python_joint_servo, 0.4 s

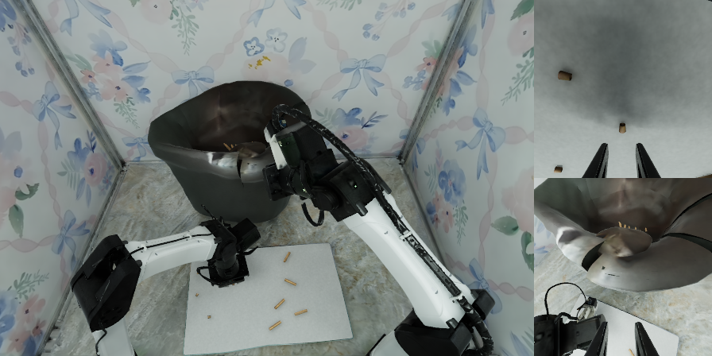R joints 40 88 114 -63 7 12, 321 -65 393, 68 41 -61, 45 -89 -10, 24. L joints -46 107 72 -55 -1 -63, 228 65 37, 0 0 -100, 27 -96 -1, 25. Camera -115 -73 876, 66 3 -75, 0 -100 -4
right.servo_j([0.704, 1.544, 1.995, -1.102, 0.124, 0.202])
right.gripper.move(0.024)
left.servo_j([-0.805, 1.863, 1.260, -0.962, -0.015, -1.099])
left.gripper.move(0.025)

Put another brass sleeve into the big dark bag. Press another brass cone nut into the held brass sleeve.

right.servo_j([0.780, 1.405, 1.803, -1.194, 0.228, 0.521])
right.gripper.move(0.025)
